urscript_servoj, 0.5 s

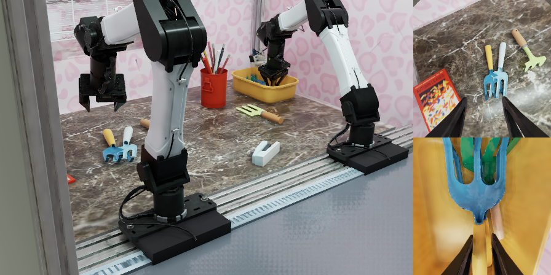R joints -13 131 104 -44 10 -18, 493 -446 42, 26 -23 -94, 3 -97 24, 31. L joints 1 78 56 -37 9 21, 340 284 154, 52 -15 -84, -37 -93 -6, 58. Camera -725 739 562, 74 -54 -40, -59 -81 1
servoj([-0.2221, 2.2909, 1.8109, -0.7758, 0.1689, -0.3159]) # right
rq_move(173) # right
servoj([0.0153, 1.3539, 0.9831, -0.6445, 0.1603, 0.3724]) # left
rq_move(101) # left

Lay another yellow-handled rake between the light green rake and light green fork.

servoj([-0.2233, 2.3039, 1.8248, -0.7743, 0.1570, -0.3060]) # right
rq_move(255) # right
